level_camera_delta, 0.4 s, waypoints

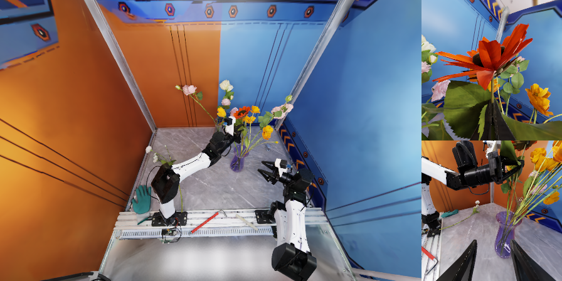R 272 626 336, -83 1 56, 56 -1 83, 56. L 165 490 510, 71 -22 67, 62 -25 -74, 3. Camera 878, -1 77 64, 100 1 0

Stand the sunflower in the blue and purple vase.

R500500500500500500499 L500500500500500500532
